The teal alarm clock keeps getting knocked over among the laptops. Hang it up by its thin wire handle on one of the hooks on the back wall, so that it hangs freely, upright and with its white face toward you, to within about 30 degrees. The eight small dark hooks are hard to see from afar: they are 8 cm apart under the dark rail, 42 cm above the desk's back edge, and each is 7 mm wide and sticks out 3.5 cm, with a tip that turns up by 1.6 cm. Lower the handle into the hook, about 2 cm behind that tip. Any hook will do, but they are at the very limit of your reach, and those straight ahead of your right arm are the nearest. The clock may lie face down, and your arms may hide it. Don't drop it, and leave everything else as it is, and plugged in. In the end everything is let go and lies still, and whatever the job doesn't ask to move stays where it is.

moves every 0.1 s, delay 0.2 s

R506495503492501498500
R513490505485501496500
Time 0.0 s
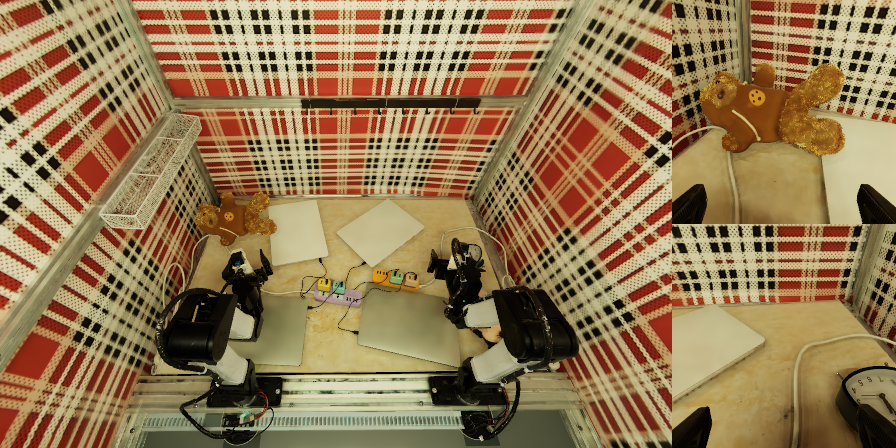C550 R596697381512521597599499488093 L428690375470505595595493530094

R524485512474501495500
R533489515465500494500
R537510512454498495500
R536529504446496497500
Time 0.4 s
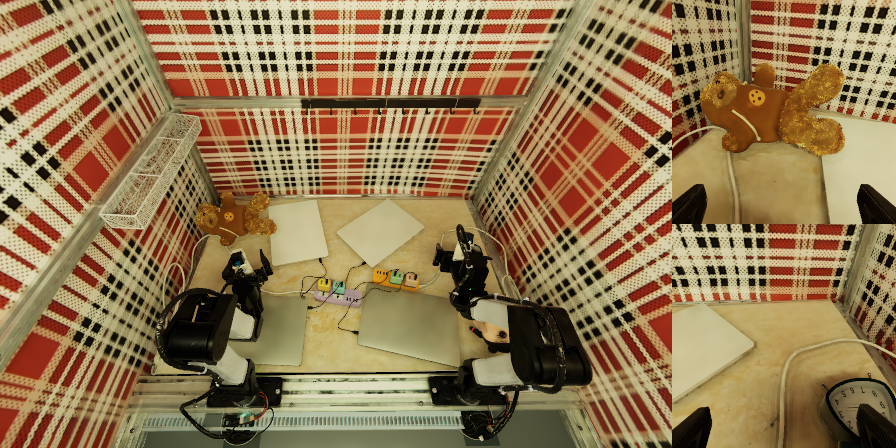C550 R603687387517532593598493484093 L428690375470505595595493530094

R533541497442494501500
R530542493442493504500
R524544488444491508500
R518546485447491511500
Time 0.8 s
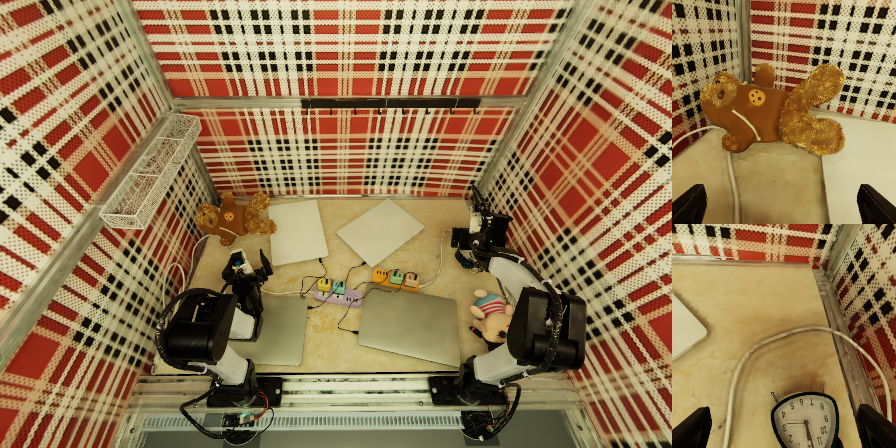C550 R619689396519570569598484489093 L428690375470505595595493530094

R508548479453492513500
R501545475459493514500
R495533473468494512500
R494520478476495510500
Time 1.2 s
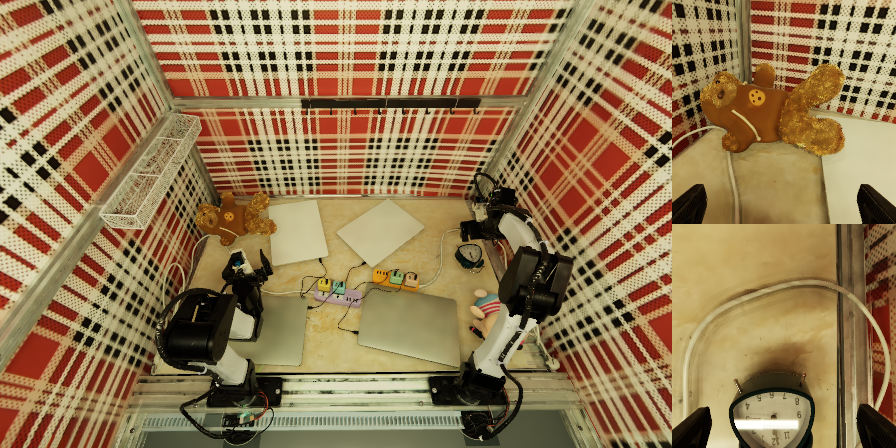C550 R627702398509594533600491500093 L428690375470505595595493530094

R493510481484496507500
R494504485490497505500
R495502488494498504500
R496501492496499504500
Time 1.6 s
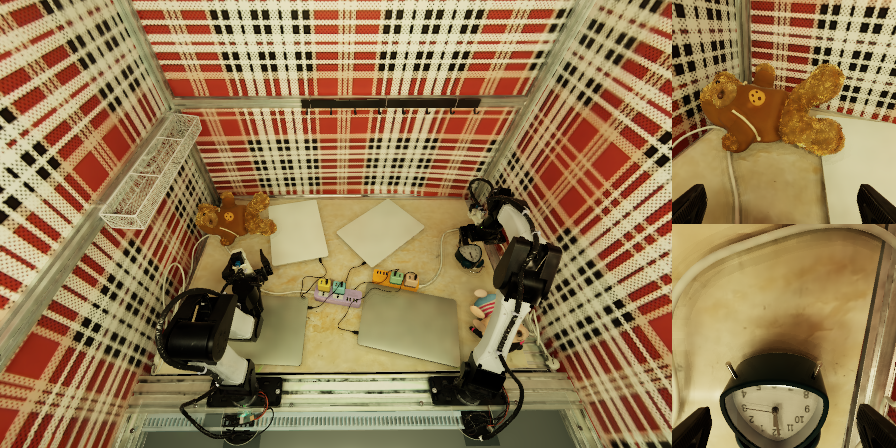C550 R626707394502599517600497504093 L428690375470505595595493530094

R497500494497499503500
R497500495497499503500
R498500497498499502500
R499501499
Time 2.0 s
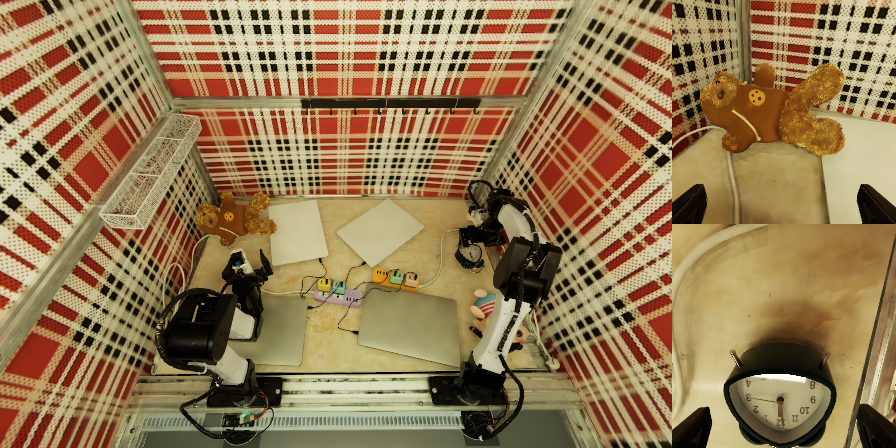C550 R626707393501599515600499504093 L428690375470505595595493530094

R499502499
hold
hold
hold
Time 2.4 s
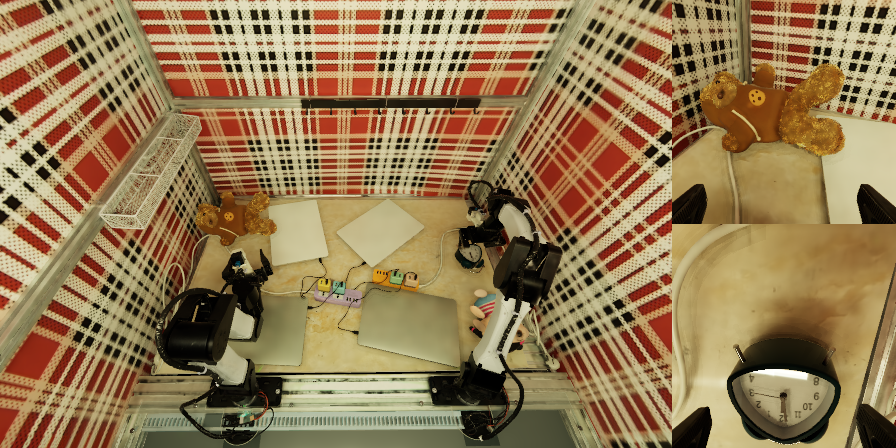C550 R625707392499599513600500505093 L428690375470505595595493530094

hold
R500501500
R500503499
R499506498
R499509497
R499508497
R499506499
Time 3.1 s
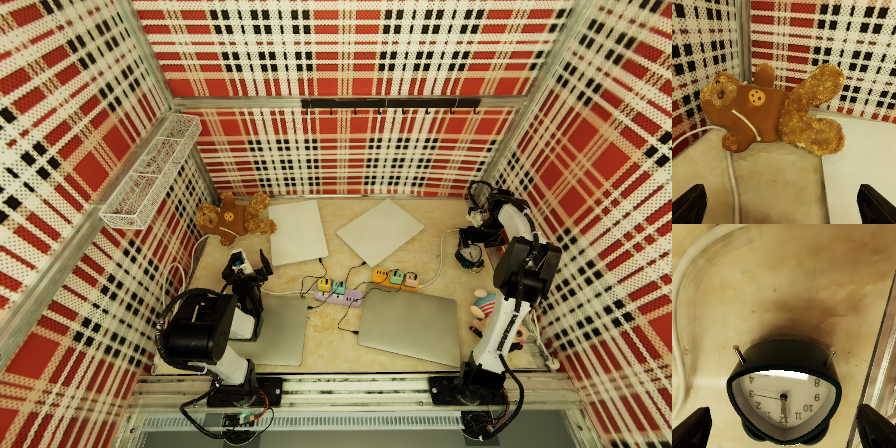C550 R625708392499599513600500505093 L428690375470505595595493530094

R499505501
R499507500
R499508500
R499509500
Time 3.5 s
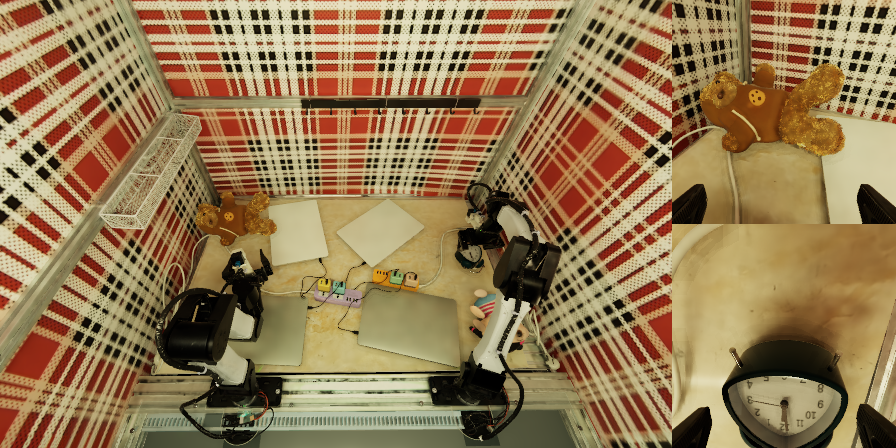C550 R625710392499599513600500505093 L428690375470505595595493530094

R499511501
R498510500
R498511500
R498513501
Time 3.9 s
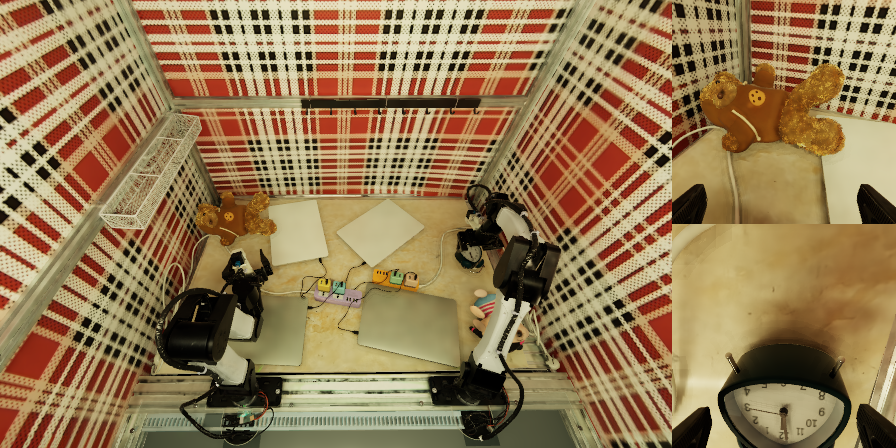C550 R625711392499599514600500505093 L428690375470505595595493530094

R498514500
R497515500
R497515500
R497514500
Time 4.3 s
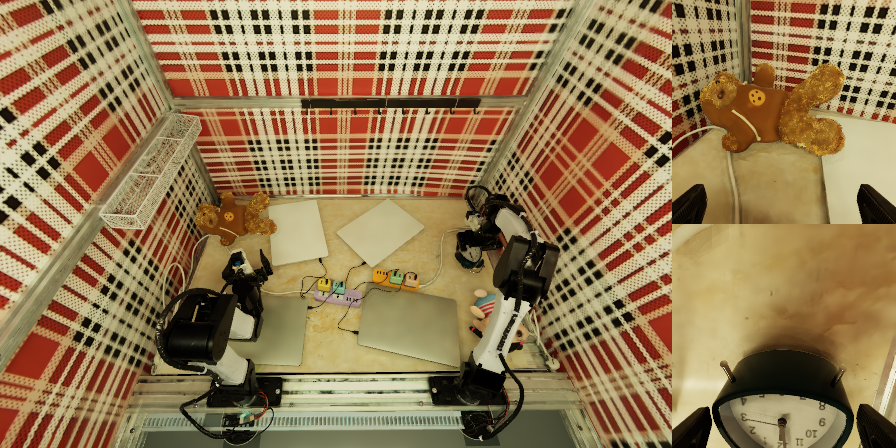C550 R626713393499599514600500505093 L428690375470505595595493530094

R498512500
R498511499
R497509499500500500460
R497508498499500500460
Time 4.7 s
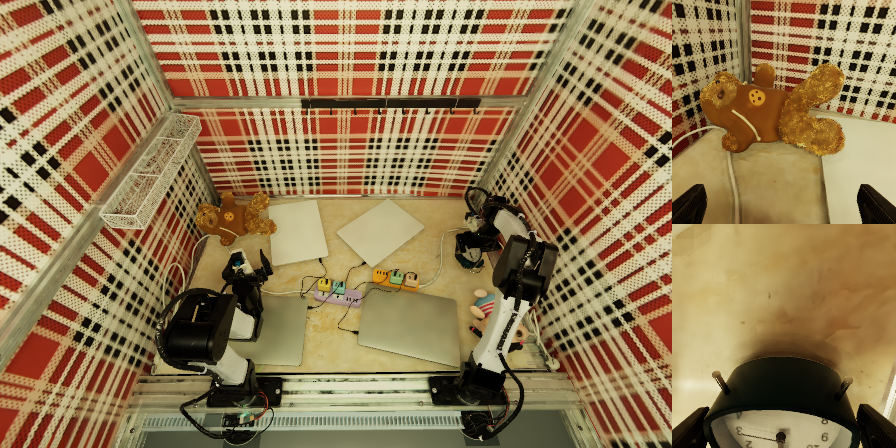C550 R626715393499599514600500505093 L428690375470505595595493530094

R497507498499500500460
R498507498499500500460
R498507498499500500460
R498507498
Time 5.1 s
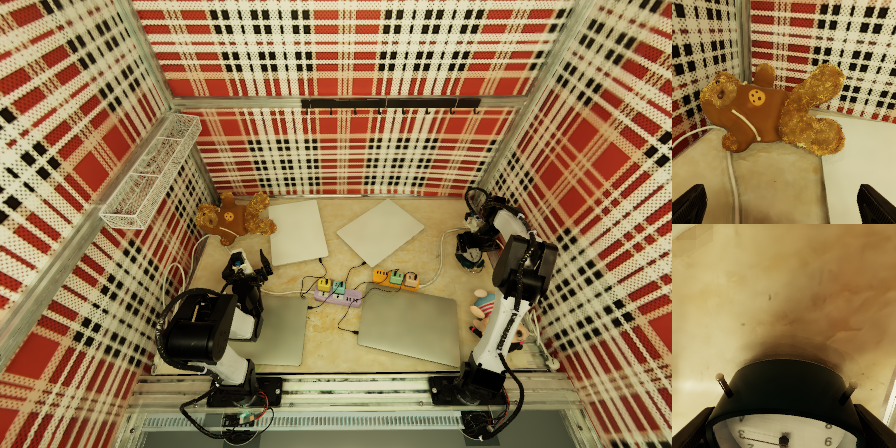C550 R626716393499599514600500505085 L428690375470505595595493530094

R499507498
R499507497
R499507497
R500500500500500500490
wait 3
R498492500500495500490
R497484500500490500490
R494484499500476500490
R491483499501464500490
R488486499501455500490
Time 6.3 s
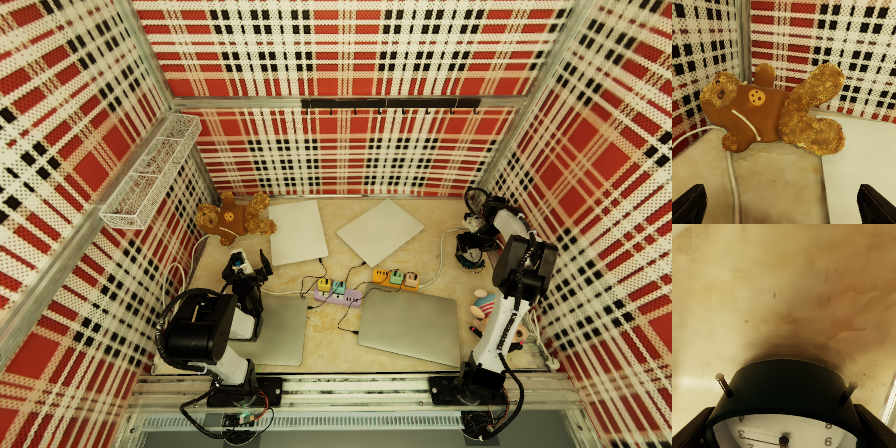C550 R625715393498599513599500513085 L428690375470505595595493530094

R487489497501451500490
R487490495501449501490
R488491493501448501490
R488490492501447501490
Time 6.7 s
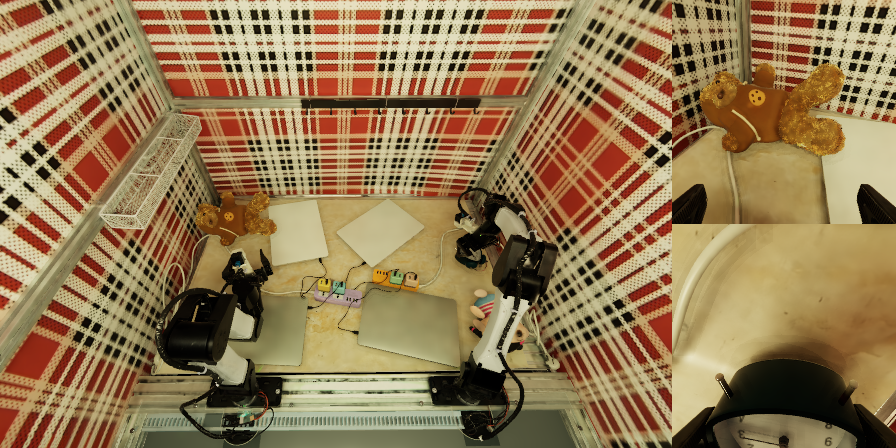C550 R623714392492599511585501553085 L428690375470505595595493530094

R488490491501447501490
R490490489501446502490
R490491488501446502490
R491494488500452502490
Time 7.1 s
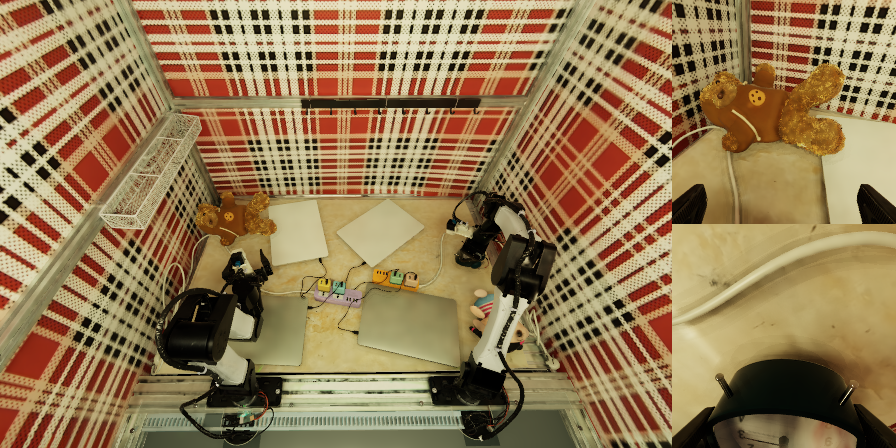C550 R620713390487599506549501587085 L428690375470505595595493530094

R492498488500458502490
R494499490500468502490
R494499491500475502490
R495497492499484502490
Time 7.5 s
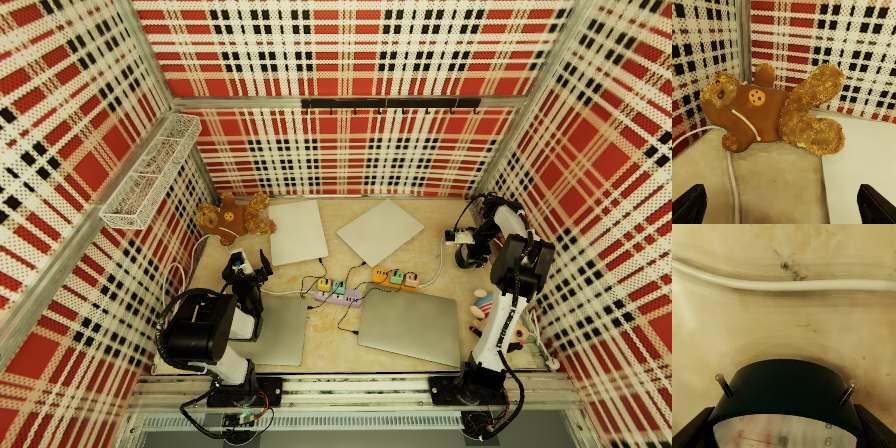C550 R619715388485599501509500600085 L428690375470505595595493530094

R495496492498491502490
R495496492497495502490
R495496493497497502490
R495495493497498502490
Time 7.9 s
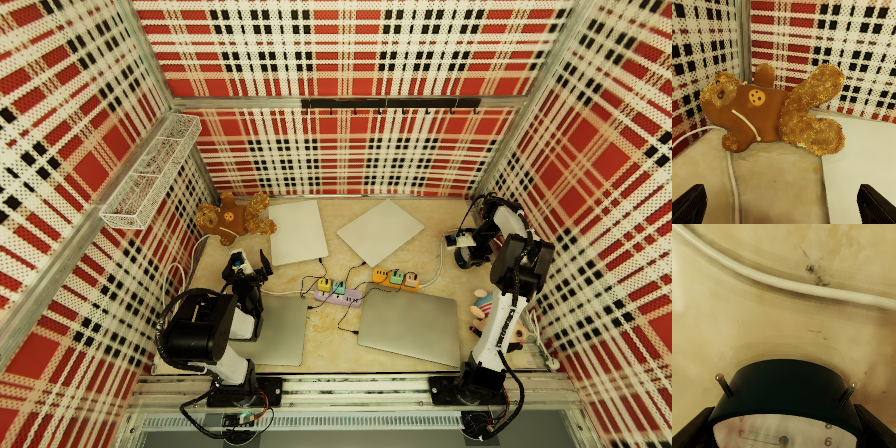C550 R619715388485599501497499600085 L428690375470505595595493530094

R495495493498499501490
R495494495
R496494497
R497494498
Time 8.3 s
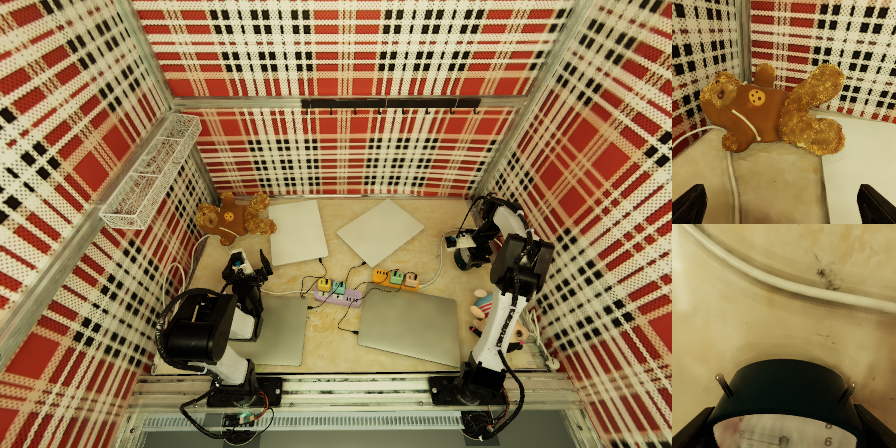C550 R619715387484599498496501600085 L428690375470505595595493530094

R498494499
R499495500
R500495501
R500495501
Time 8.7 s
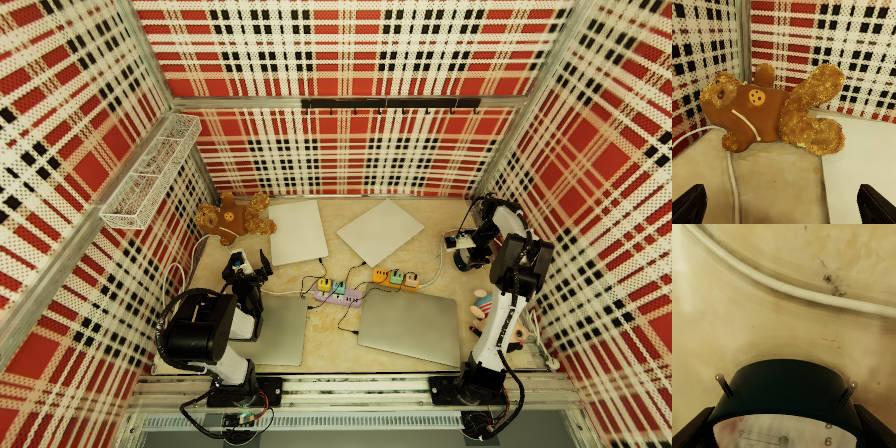C550 R618715386484599497495503600085 L428690375470505595595493530094

R500495501
R500495501
R500496501
hold
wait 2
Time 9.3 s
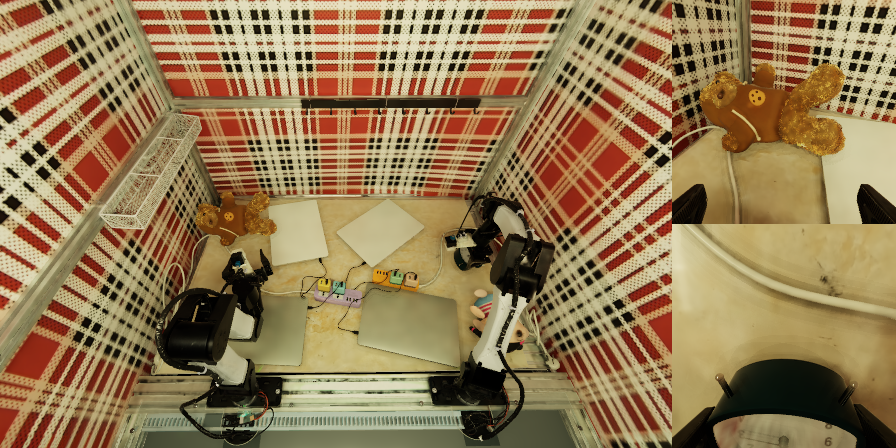C550 R618714386484599498495501600085 L428690375470505595595493530094

hold
R500502501
R500503501
R500505501
R501507501
R501508501
R501508502
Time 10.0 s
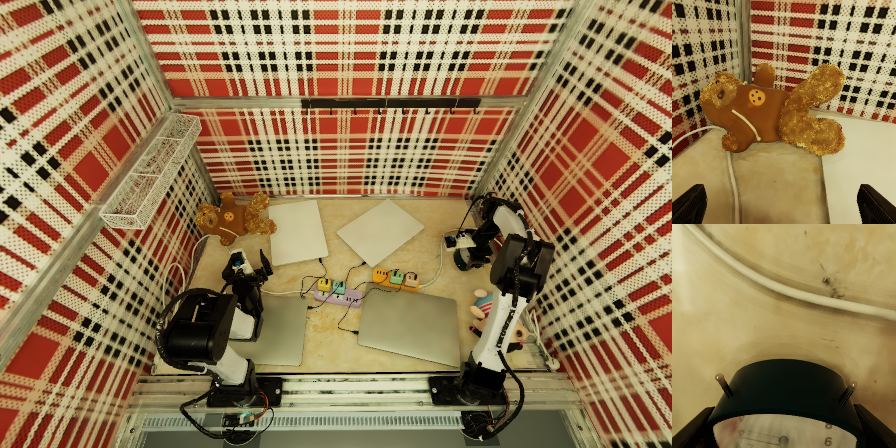C550 R618714386484599497495502600085 L428690375470505595595493530094

R502506503
R502507503
R502507503
R502507503
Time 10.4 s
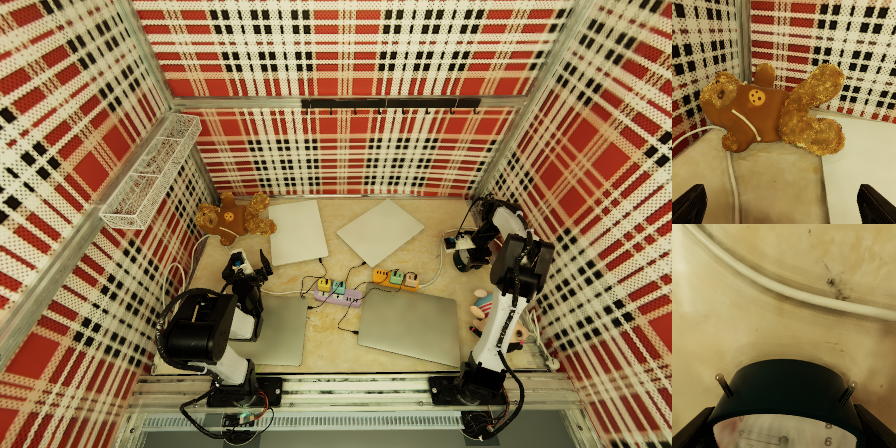C550 R618715385484599497495502600085 L428690375470505595595493530094

R502507503
R502507503
R500500500
hold
hold
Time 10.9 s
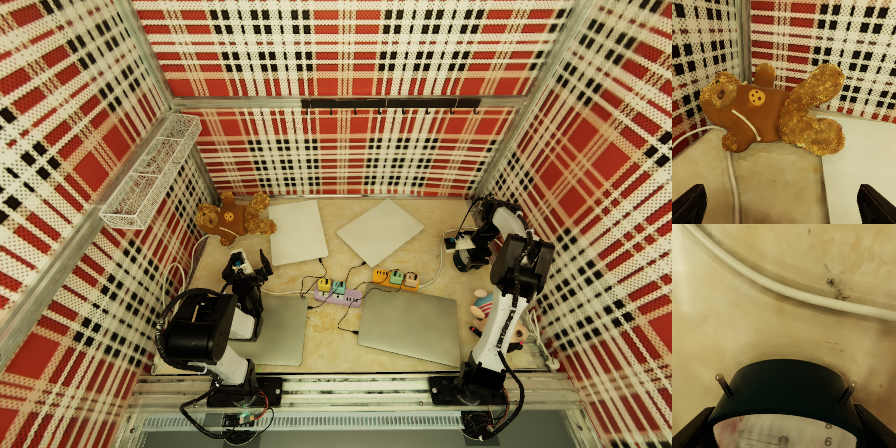C550 R618715385484599498495501600085 L428690375470505595595493530094

hold
hold
R500500500499500500514
R500500500499500500508
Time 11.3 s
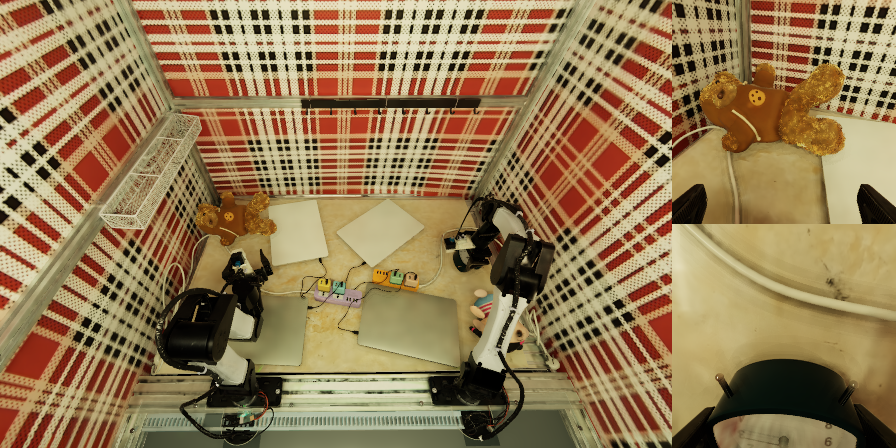C550 R618715385484599498495501600085 L428690375470505595595493530094

R500500500499500500508
hold
hold
hold
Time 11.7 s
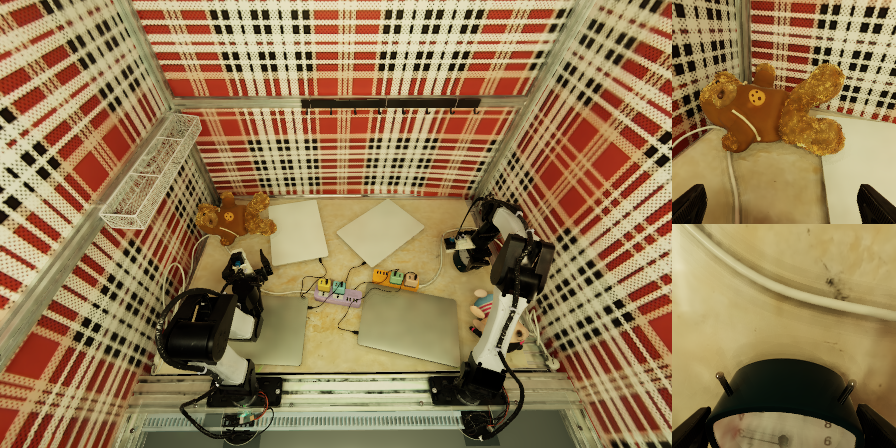C550 R618715385484599498495501600092 L428690375470505595595493530094

R501491500
R502484498
R504473497
R506466495
R505467493495508499500
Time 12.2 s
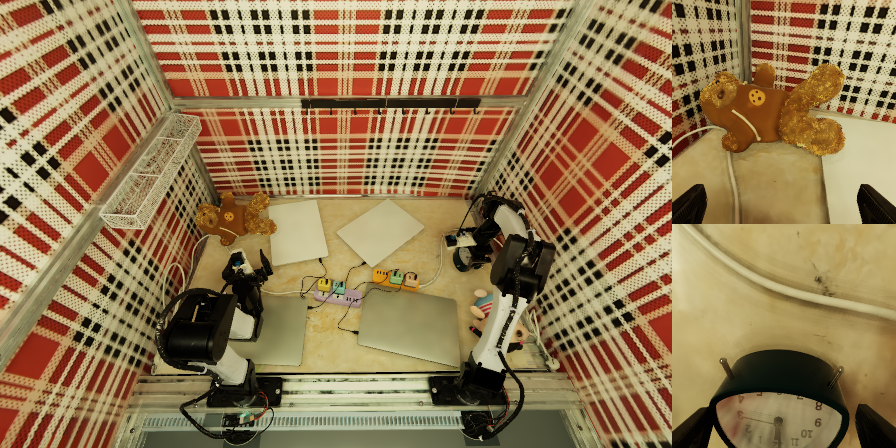C550 R618710387485599500495499600092 L428690375470505595595493530094

R502474489491516497500
R498488485487529494500
R497497485485540490500
R495504488486547487500
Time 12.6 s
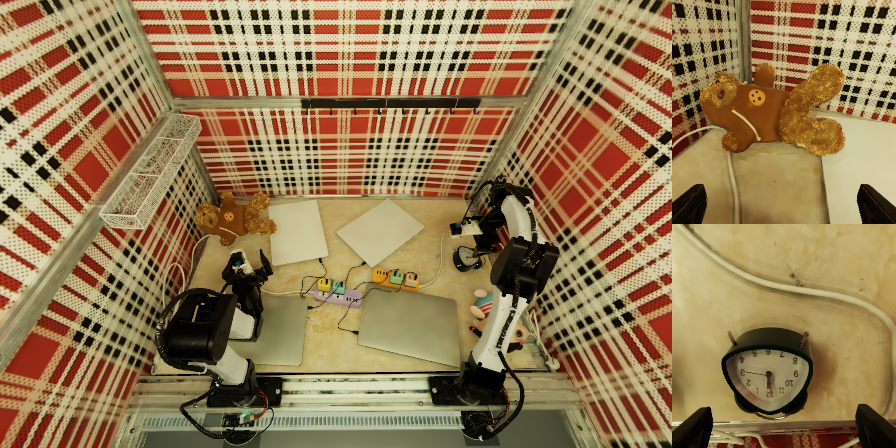C550 R619697388488599503507498600092 L428690375470505595595493530094

R496503491489550485500
R500502493493553483500
R503501494495554481500
R503501494498555480500
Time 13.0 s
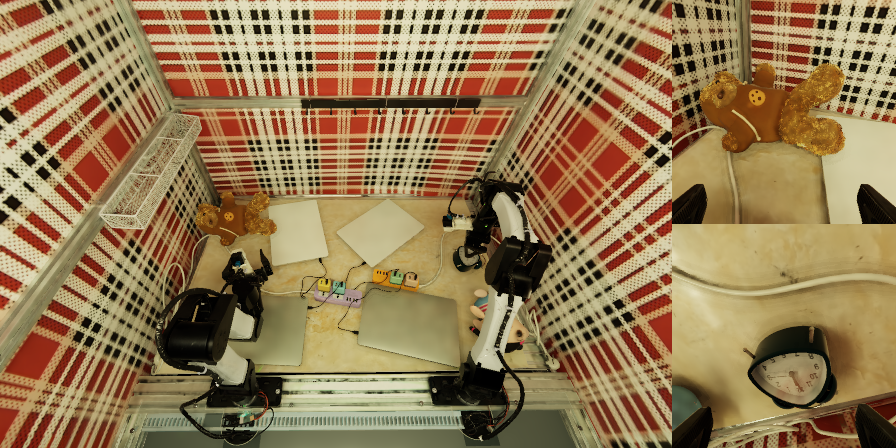C550 R615697387498600495548505587092 L428690375470505595595493530094

R502501494501555479500
R503503494504555479500
R504503495507554478500
R506502498512553477500
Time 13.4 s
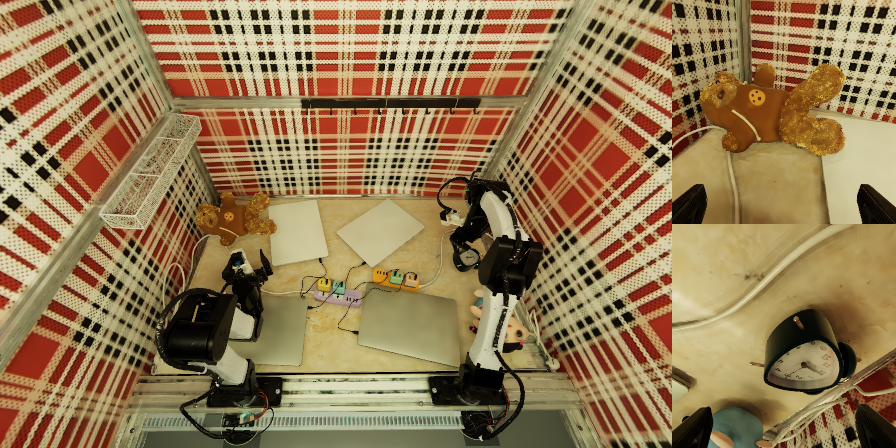C550 R613699385512599490585495553092 L428690375470505595595493530094

R507499501516553476500
R508499502520552476500
R508498504523551475500
R509499504526550475500
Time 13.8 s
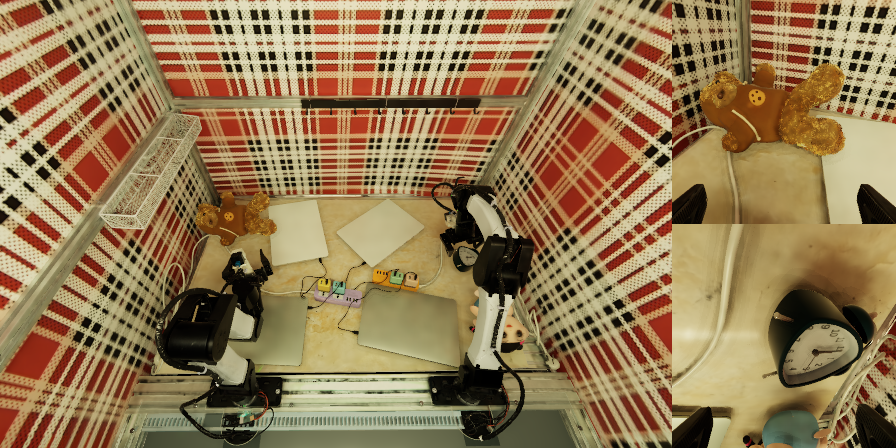C550 R611702384526596487597475507092 L428690375470505595595493530094

R509499506528549475500
R509499506531548476500
R509498507533547476500
R509497507536546477500
